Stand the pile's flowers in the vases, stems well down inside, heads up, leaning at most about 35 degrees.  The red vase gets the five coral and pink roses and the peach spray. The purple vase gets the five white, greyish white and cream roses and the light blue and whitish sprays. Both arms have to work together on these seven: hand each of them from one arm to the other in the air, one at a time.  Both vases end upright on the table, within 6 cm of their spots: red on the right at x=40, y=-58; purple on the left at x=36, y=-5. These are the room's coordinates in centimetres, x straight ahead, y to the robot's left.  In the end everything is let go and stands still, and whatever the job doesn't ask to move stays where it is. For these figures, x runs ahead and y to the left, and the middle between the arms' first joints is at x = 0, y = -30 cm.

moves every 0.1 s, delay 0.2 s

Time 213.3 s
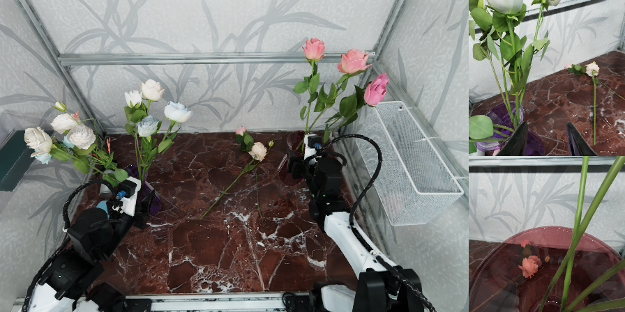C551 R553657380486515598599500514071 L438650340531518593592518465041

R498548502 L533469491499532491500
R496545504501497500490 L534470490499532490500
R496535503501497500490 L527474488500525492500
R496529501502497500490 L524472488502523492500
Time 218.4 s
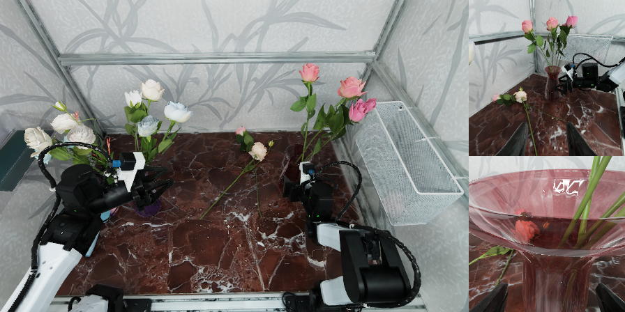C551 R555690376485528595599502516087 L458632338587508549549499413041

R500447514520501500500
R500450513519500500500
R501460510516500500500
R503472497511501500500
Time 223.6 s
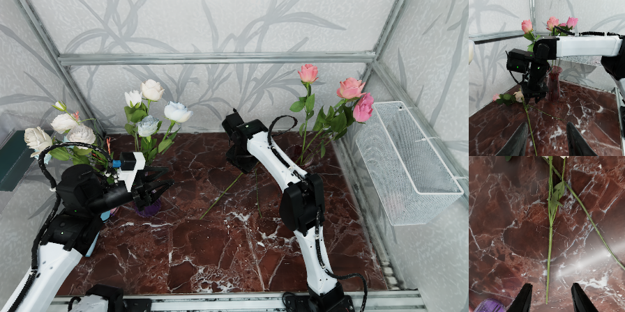C551 R504688384493597522579519441040 L458632338587508549549499413041

hold
R500507502499500500488
R501512505498500501488
R501523510496500503493
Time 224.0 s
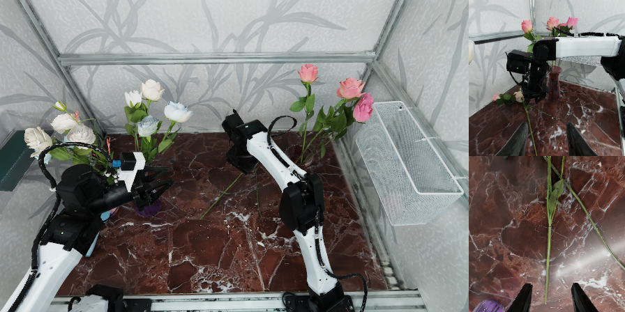C551 R504688383493597521579519441035 L458632338587508549549499413041

R501532515495500504500
R502538520495499506500
R500540522495498507500
R497534520498498507500
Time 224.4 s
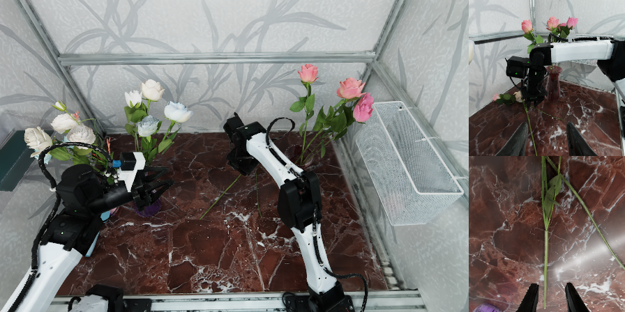C551 R505698385491599514577516439028 L458632338587508549549499413041

R494529518500497506500
R491521516502497505500
R492519513503497504500
R493520511503498502500
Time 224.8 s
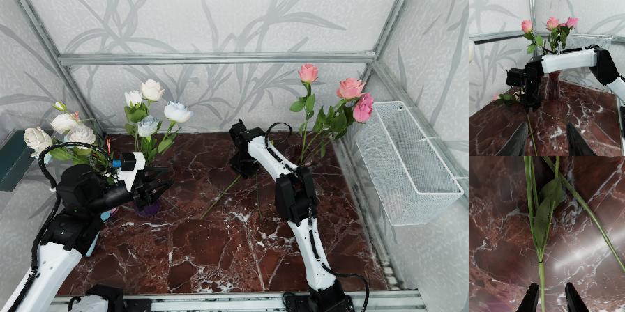C551 R505709389487599509577516438028 L458632338587508549549499413041

R494520510503499502500
R495518509503499501500
R495515507
R496509506
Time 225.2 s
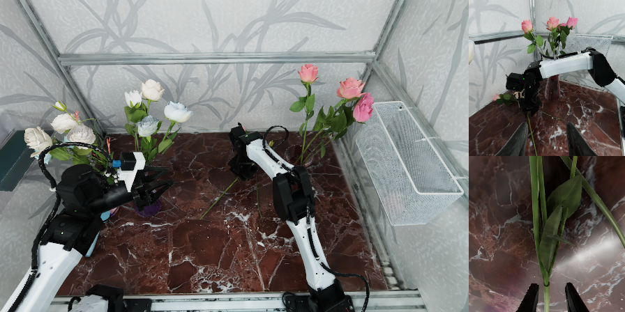C551 R504715390486599509577517439028 L458632338587508549549499413041

R498505506
R499503505502499501472
R499502504501499501472
R499502503501499500489
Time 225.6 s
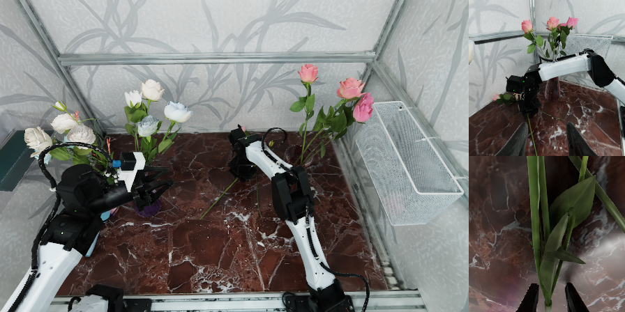C551 R503717391485598510577518439011 L458632338587508549549499413041

R498502502
R498502503
R499502503
R496493505502497499498
R493484507504496498498
R489467505509494495498
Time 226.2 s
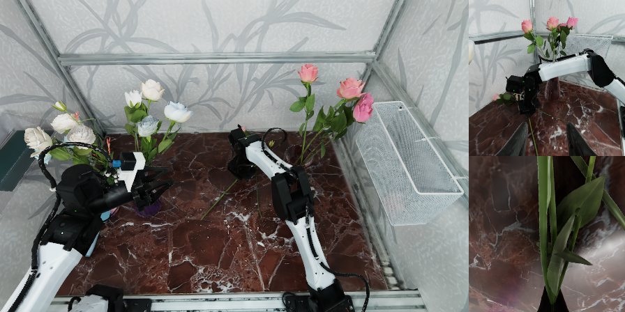C551 R503717392485598511577518439002 L458632338587508549549499413041

R486449502513493492498
R481432497518491489498
R479415496523491488498
R489428496519494491498
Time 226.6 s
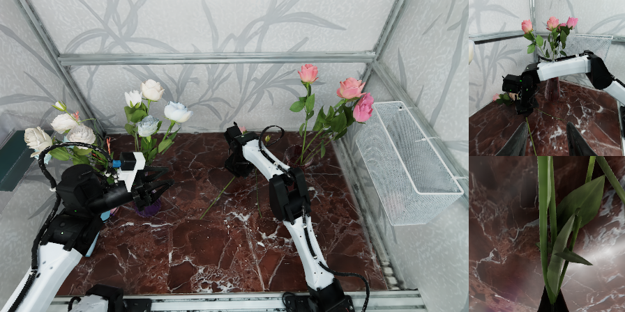C551 R498712393489598517582519446002 L458632338587508549549499413041

R497419495521495492498
R502413494524494492498
R506428497520496493498
R508424491522494494498
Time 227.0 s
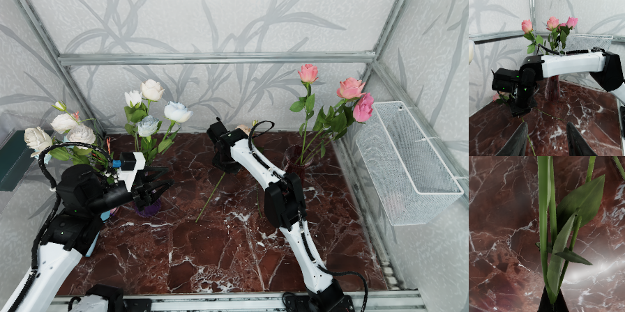C551 R492697391494595531588519457002 L458632338587508549549499413041

R508424485523491493498
R510419480525488493498
R506428490523491496498
R506423491525491497498
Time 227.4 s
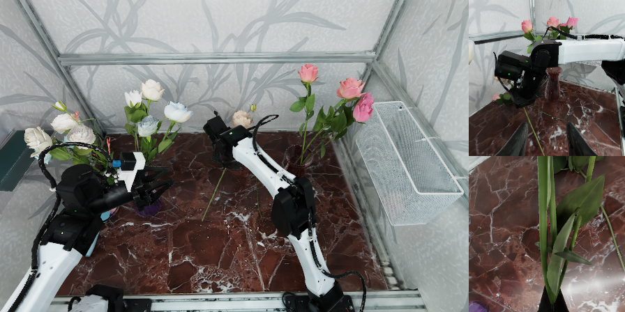C551 R493683387497591542593518467002 L458632338587508549549499413041

R508424490526490496498
R510421483527488494498
R507430487523491497498
R507423488525491498498
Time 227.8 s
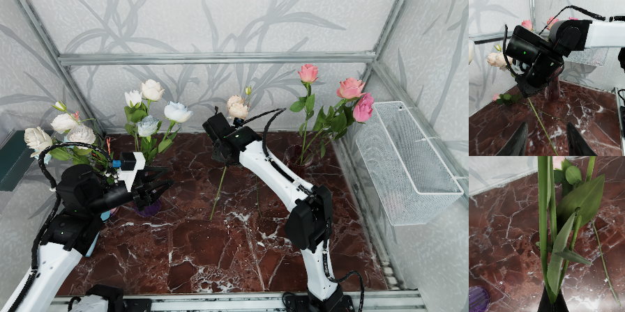C551 R495667382495582557597518482002 L458632338587508549549499413041

R509423486525490497498
R511419481527488495498
R510410477529487496498
R510426484524491499498
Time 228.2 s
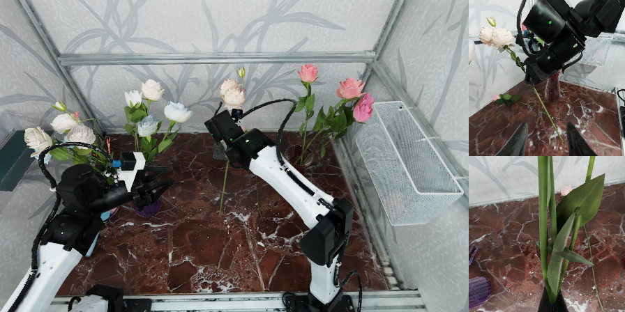C551 R495649377490570571599514501002 L458632338587508549549499413041

R510427484524492498498
R511429482524491497498
R519426480527490495498
R530419479530491496498
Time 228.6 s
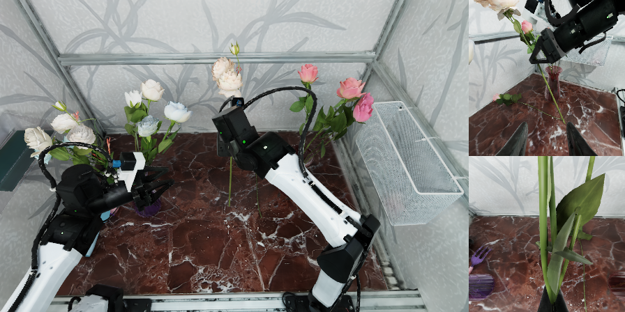C551 R497633373483557581599510513002 L458632338587508549549499413041

R528431485525495500498
R532439489523498502499
R537451495519501502498
R544458495518502501498
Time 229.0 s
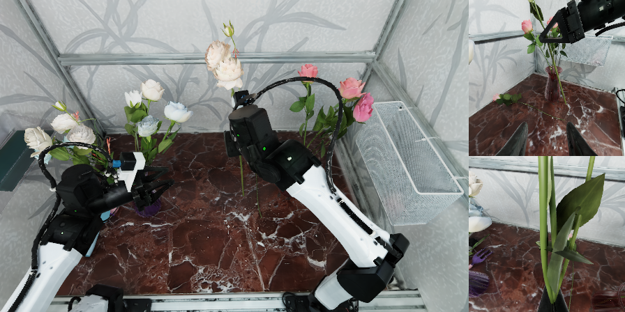C551 R502616367476539589596499526002 L458632338587508549549499413041

R534460493516501503499
R534458490515500505499
R537458490513500507499
R545461491512501507499
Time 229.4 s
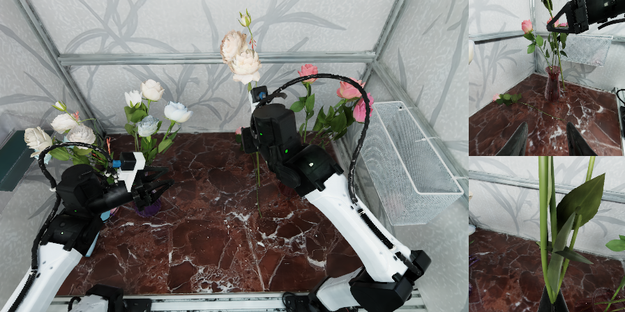C551 R512612368480533592597493524002 L458632338587508549549499413041

R535466489511501506498
R532466487511499506499
R534466488511499506498
R540467489511500506498
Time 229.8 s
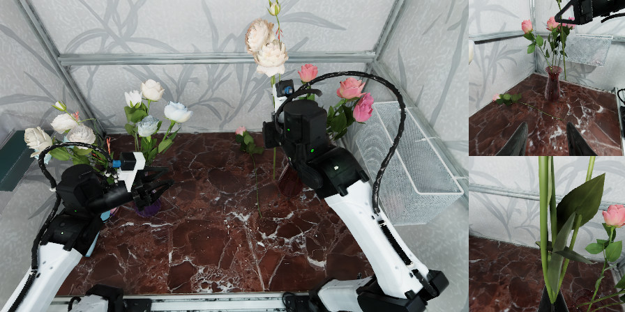C551 R525607368483528594598494520002 L458632338587508549549499413041

R532469488511500505499
R523469485511498505499
R519470486511497504499
R520472488510498504499
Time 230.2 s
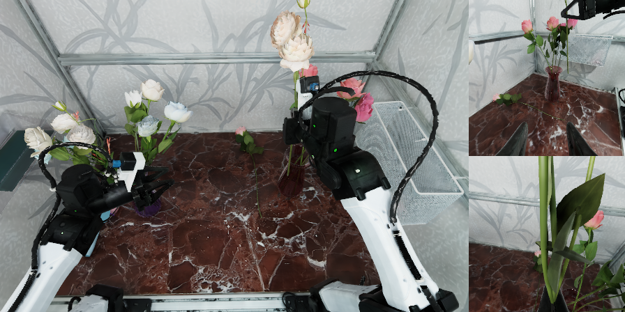C551 R537603367485524596598495517002 L458632338587508549549499413041

R519473488510499504498
R514473487510498504499
R508474486510498504498
R507474486510498503499
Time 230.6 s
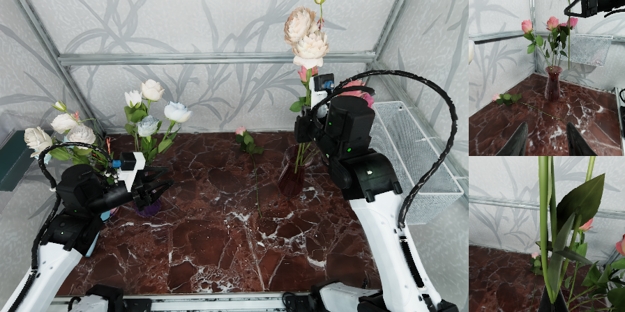C551 R543602368486523596599496516002 L458632338587508549549499413041

R507474486510498503499
R510474487510499503499
R511474487510500503499
R510473486510499503499
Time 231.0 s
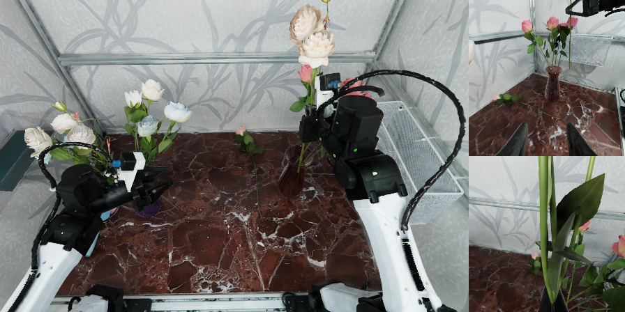C551 R545601367485522596599496517002 L458632338587508549549499413041

R507473486510499503499
R504474486510499503499
R501474486510499502499
R501474486510499502499
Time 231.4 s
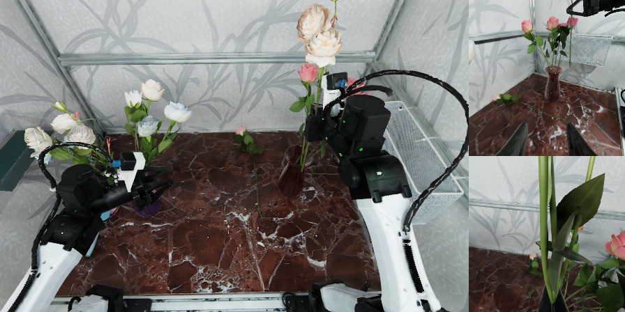C551 R548601368485522596599497516002 L458632338587508549549499413041

R501474486510499502499
R501474486510499502499
R501477488509500502499
R501485493506500502499
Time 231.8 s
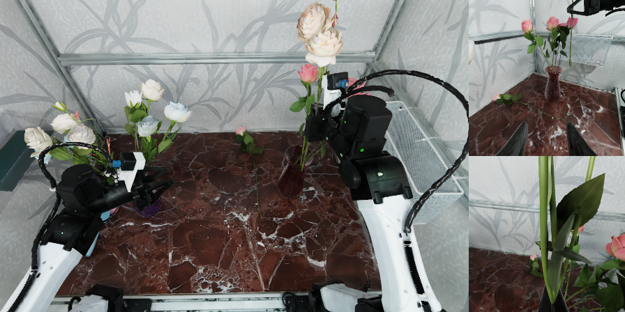C551 R548599367484520597599497517002 L458632338587508549549499413041

R500495499
R499503504
R500506504
R500506504
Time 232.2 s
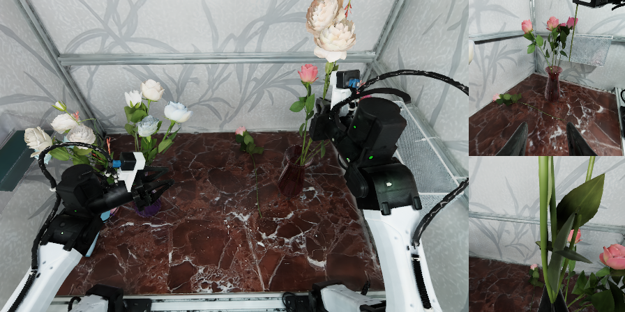C551 R548593363484511598599497517002 L458632338587508549549499413041

R500506503
R500504502
R500503501
hold
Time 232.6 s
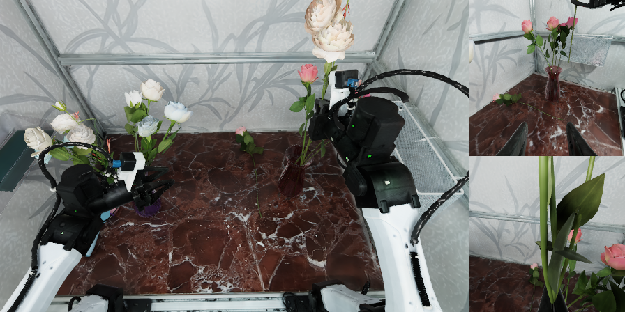C551 R548593364484512598599497517002 L458632338587508549549499413041

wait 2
R502502506
R504503513499502501499
R507504525499503501499
R508502533500504502499
R510497537502505503499
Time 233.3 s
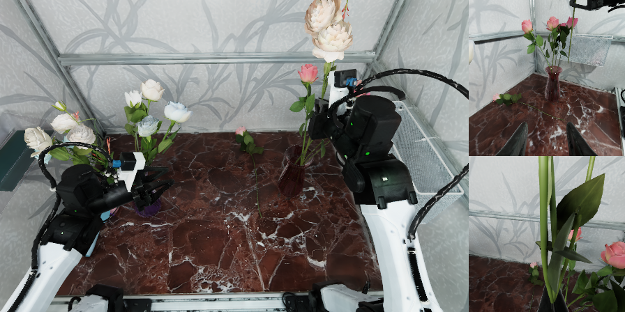C551 R549597368485516598599498515002 L458632338587508549549499413041

R510490537504505503499
R510491532506504503499
R510495529507504503499
R507507518507503502499
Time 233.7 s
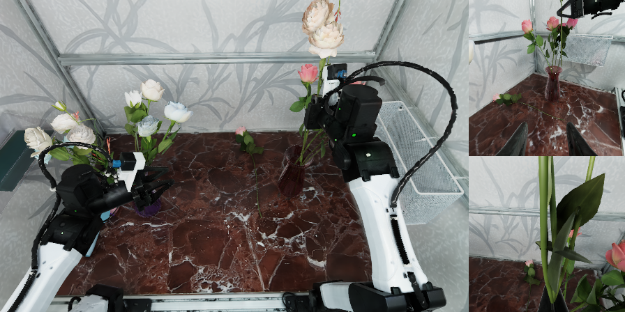C551 R551602380489521597599500511002 L458632338587508549549499413041

R504520511506502502499
R502530505504501501499
R502524499506501501499
R502515497508501500499
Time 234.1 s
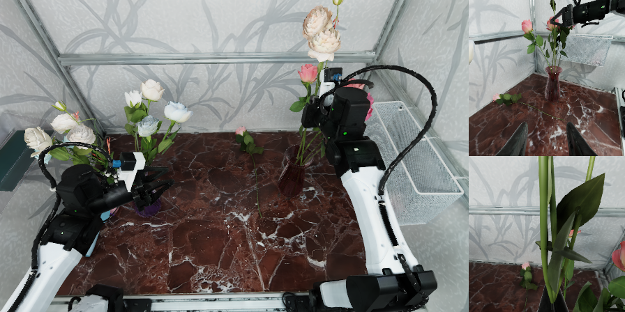C551 R553612387491522597600502508002 L458632338587508549549499413041

R501512497509501500499
R501501498508501499499
R500507501505501499499
R499510504504501498499
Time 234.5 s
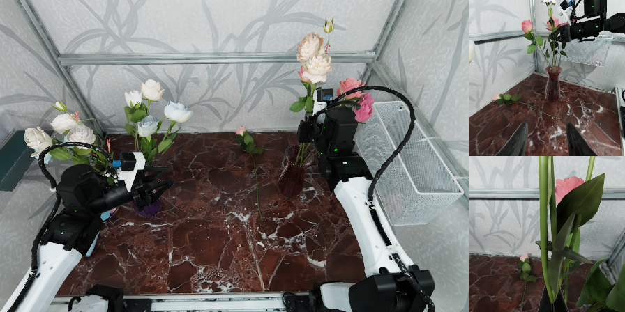C551 R553626387492524597600502508002 L458632338587508549549499413041

R499510503503501498499
R499518505500501496499
R498521508499501495499
R498518508499501496499
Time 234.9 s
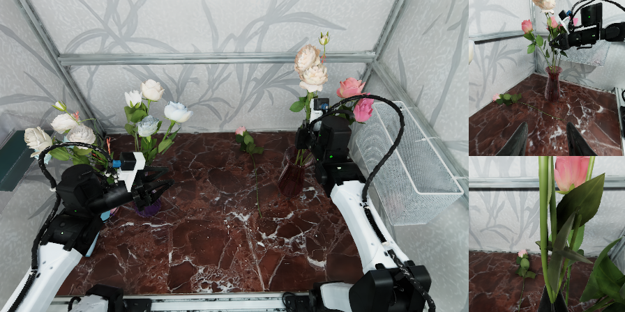C551 R553633388492525597600502508002 L458632338587508549549499413041

R496525509497500495499
R495527509496500494499
R494529509496500494499
R494532509494500493499
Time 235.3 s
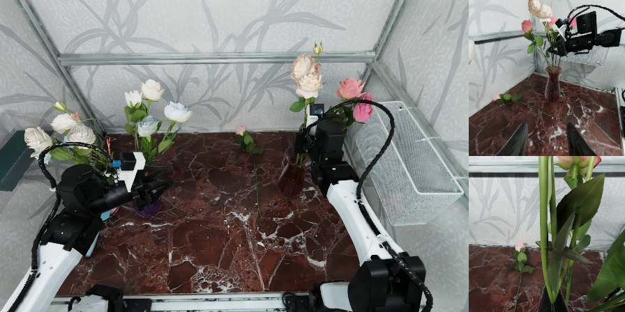C551 R553641390493530595600500507002 L458632338587508549549499413041

R494532508494500493499
R495529508494500493499
R495528507495500494499
R495526507495500494499
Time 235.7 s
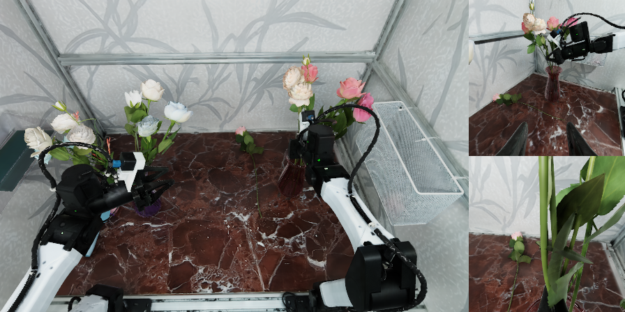C551 R552653392495538592600497507002 L458632338587508549549499413041

R496521505496500494499
R497514505498500495499
R499507503500500495530
R500504502500500496530
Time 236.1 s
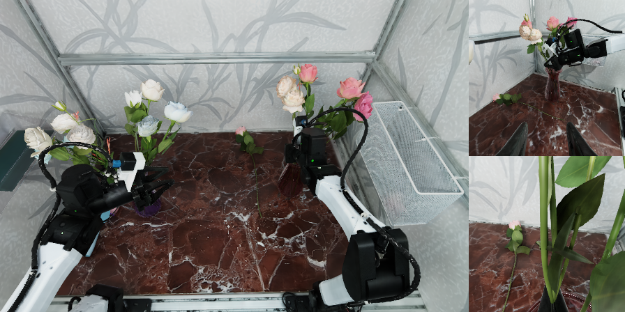C551 R550661393495545589600495508002 L458632338587508549549499413041

R499504502500500496520
R499503502500500497500
R499503501500500497500
R499503501500500497500
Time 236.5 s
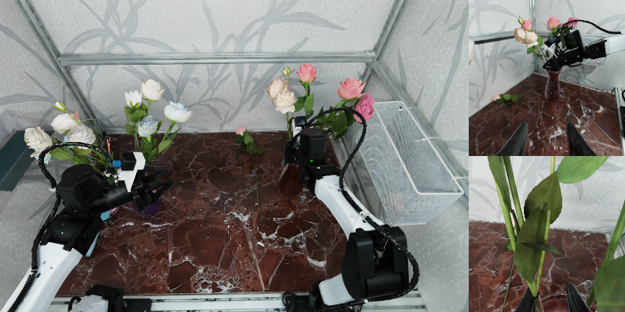C551 R550662394496545589599494508030 L458632338587508549549499413041

R499502491
R500501480
R500498466
R501495455
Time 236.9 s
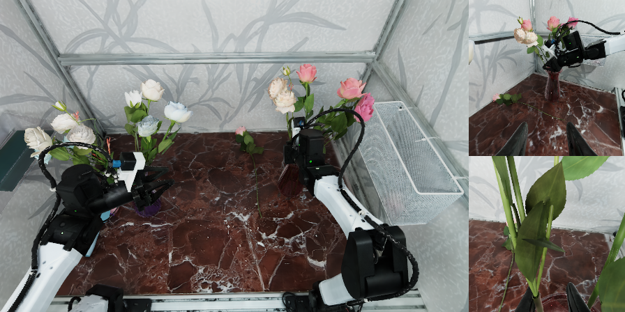C551 R550663393497545589599492508030 L458632338587508549549499413041

R501495458
R495493459498500498509
R489492460496501498509
R487495462494501497506
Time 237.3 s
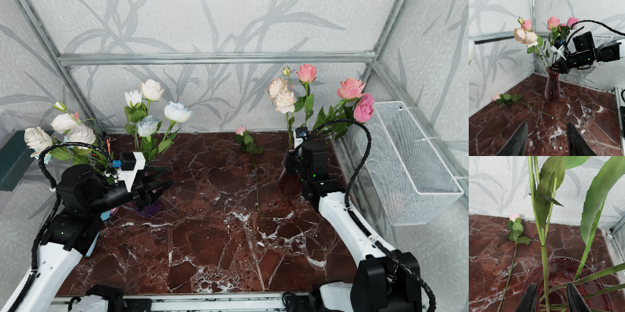C551 R550662382497543590599491508032 L458632338587508549549499413041

R482494472491503496500
R476493482488505495500
R469488489487506494500
R480487492491506495500
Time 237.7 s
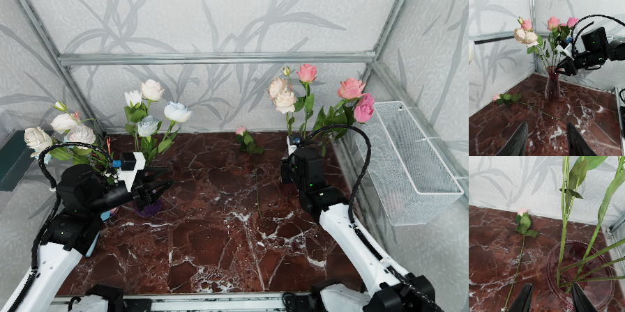C551 R543659373497547588598487511039 L458632338587508549549499413041

R483490491490508494500
R482491490488509493500
R472485493487508493500
R480489492490507494500
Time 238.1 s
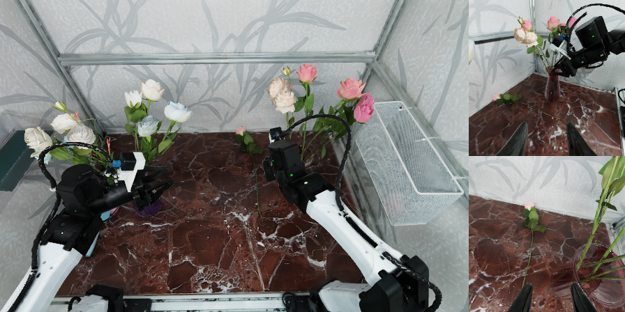C551 R531655372501554584598481511039 L458632338587508549549499413041

R485497493487508493500
R484504495483509492500
R476503498482508492500
R483518501481507493500
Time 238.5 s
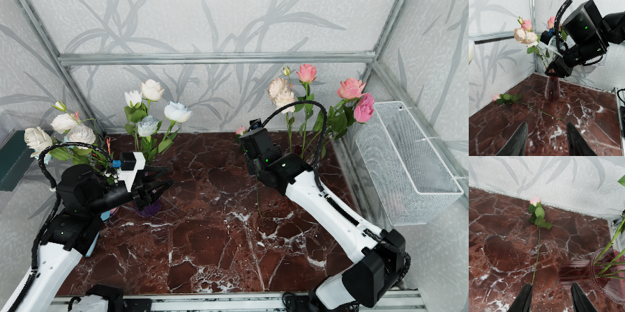C551 R520651373506562578597477511039 L458632338587508549549499413041

R496531502480508493500
R504537506480508494500
R508539510482507497500
R513539511484506500500
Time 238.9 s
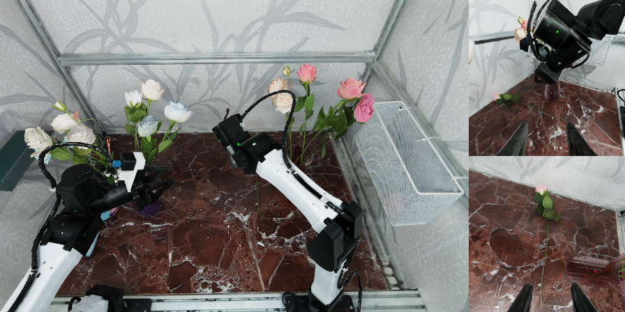C551 R510656377513573567595472511039 L458632338587508549549499413041

R516538511485506502500
R511525508489504502500
R508527509489504503500
R507529511489503503500
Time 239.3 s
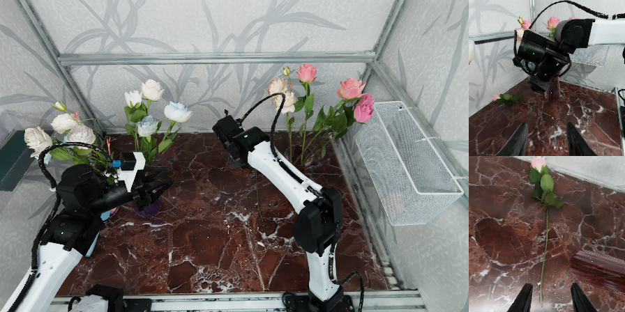C551 R512669383519581555595471510039 L458632338587508549549499413041

R509532514489504503500
R509527511490503502500
R507523509491502502500
R505517507493502503500
